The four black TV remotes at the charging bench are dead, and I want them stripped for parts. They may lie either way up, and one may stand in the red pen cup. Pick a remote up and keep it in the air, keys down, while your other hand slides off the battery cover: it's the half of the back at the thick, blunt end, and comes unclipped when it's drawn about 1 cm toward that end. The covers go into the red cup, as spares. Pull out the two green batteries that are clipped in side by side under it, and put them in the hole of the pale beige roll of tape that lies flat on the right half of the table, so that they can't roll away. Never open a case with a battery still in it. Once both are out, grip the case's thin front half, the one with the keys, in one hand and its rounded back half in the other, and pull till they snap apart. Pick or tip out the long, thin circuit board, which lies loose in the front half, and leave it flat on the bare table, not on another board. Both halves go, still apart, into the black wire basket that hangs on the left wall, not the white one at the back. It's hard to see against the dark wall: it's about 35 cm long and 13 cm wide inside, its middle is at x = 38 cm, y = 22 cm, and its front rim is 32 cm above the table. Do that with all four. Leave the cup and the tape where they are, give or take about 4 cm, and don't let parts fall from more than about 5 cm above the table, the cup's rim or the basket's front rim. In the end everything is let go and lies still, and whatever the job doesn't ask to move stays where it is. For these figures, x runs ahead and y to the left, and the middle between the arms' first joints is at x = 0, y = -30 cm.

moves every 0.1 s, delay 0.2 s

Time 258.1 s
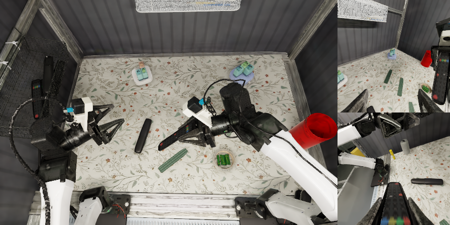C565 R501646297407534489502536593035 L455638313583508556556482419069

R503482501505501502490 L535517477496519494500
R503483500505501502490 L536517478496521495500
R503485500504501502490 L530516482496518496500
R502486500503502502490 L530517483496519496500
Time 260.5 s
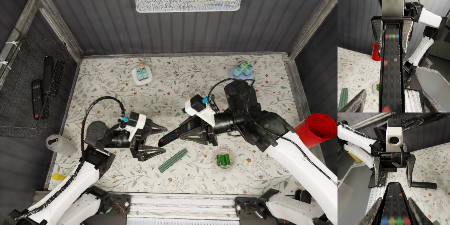C565 R502641297406533492502530595035 L491649295600498496496472404073

L505506501
L503506501
L503506501
L503506500
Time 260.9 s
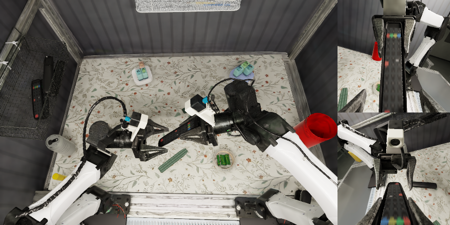C565 R502641297406533492502530595035 L492650295600498497497471404073

L503506500
L503505500
L502505500
L501504500
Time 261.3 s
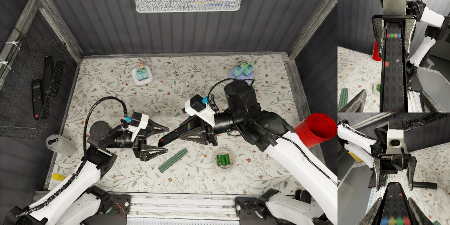C565 R502641297406533492502530595035 L492650295600498497497472404073

L500503500
L500503499
L500503499
L500503499
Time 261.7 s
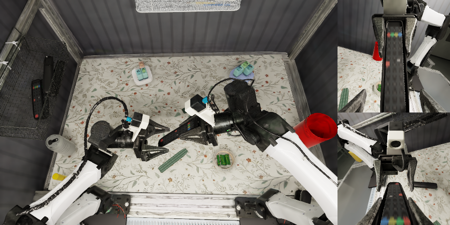C565 R502641297406533492502530595035 L493650295600498497497472404073

L500503500
L500502500
L500502500
L500502499
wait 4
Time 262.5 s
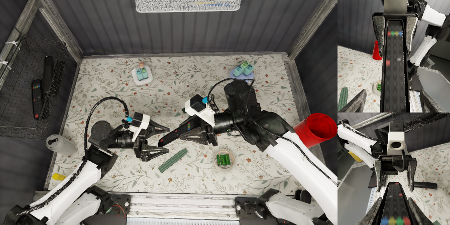C565 R502641297406533492502530595035 L493651295600499497497471404073

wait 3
L500499500501500500460
L500499500501500500460
L500499500501500500460
L499499501501500500465
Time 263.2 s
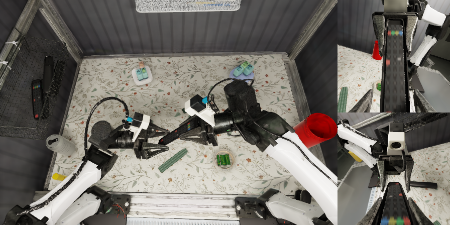C565 R502642297406533492502530595035 L493651295600499497497471404045

L499499501501500500466
L499499501501500500466
L500499500501500500466
hold
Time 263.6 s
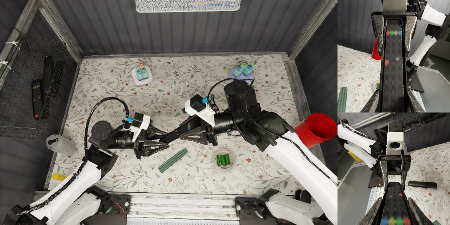C565 R502642297406533492503530595035 L493651295600499497497471404035

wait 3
R500499500500500500521
R500499500500500500521
R500499500500500500519
hold
L500498501
L500498501
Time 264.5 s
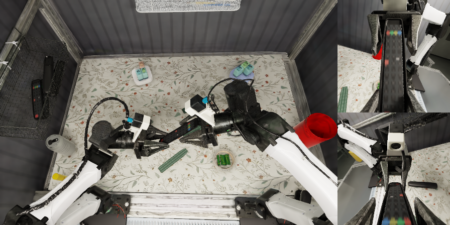C565 R502642297406533491502530595055 L493652295600499497497472404035

R507501500 L500498500
R514502500 L500498500
R523504499 L500498500
R530505497 L500498501
R524504494501502498500 L495497501499497501490
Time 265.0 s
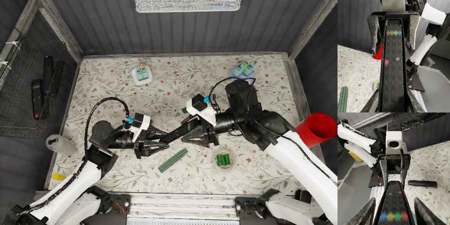C565 R504642298406534492503532595055 L493652295600499497497472404035

R516502492499504497500 L491496501498494503490
R512504493497510494500 L480494502497488507490
R514506498495516491500 L470494507496483511490
R516510503493521488500 L462496511494479514490
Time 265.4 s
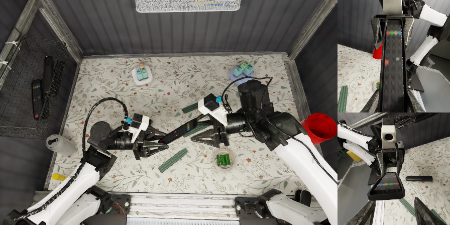C565 R511643298406535496507532594055 L491650294600500499499471404035

R518512507491523487500 L459502511490479517490
R514513507493518489500 L471513508488486514490
R515515509492518489500 L470516506487487513490
R516515509493519489500 L466515505488487513490
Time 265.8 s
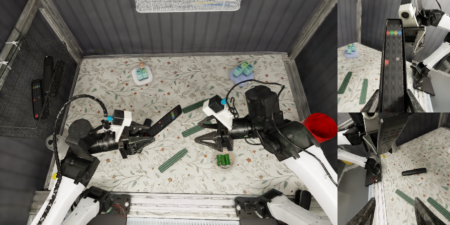C565 R515643297410542508525536590055 L480642298597509521523475406035

R515512508494517490500 L467509505490488511490
R517511508495517490500 L466502503492488511490
R519512509495518490500 L465503501492489511490
R518511510496517490500 L465504503491489510490
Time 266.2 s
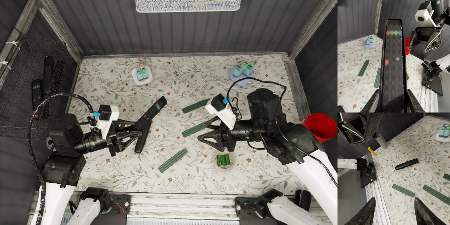C565 R519647299416551518541540582055 L470641302591521536540473413035

R520509511496518491500 L464503503491490510490
R521509511497518491500 L465504501490491510490
R521508512497518491500 L465502501491491509490
R522507512497518491500 L464500500492491509490
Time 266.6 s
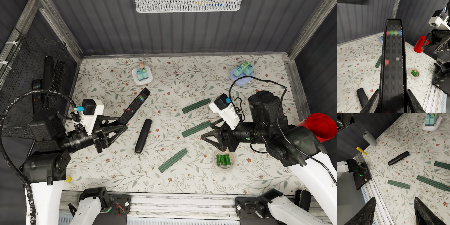C565 R523651300424560525556541572055 L457638306581531549557475422035

R523508513497518490500 L464500499492491508490
R523507514498519490500 L464498500492490508490
R524506515498519490500 L464498500492490508490
R525505516498519491500 L464498501492490508490
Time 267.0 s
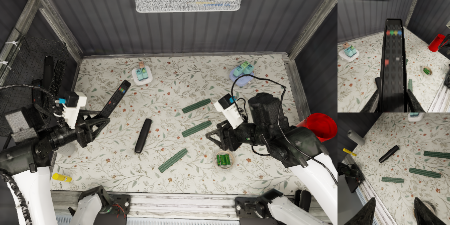C565 R528655302433568531569540561055 L444635310569541559570479432035

R524504517498519491500 L463498502492490507490
R525505518498519491500 L463498502492489507490
R525506518498519490500 L462497502492489507490
R525505517499518490500 L464496502493489506490
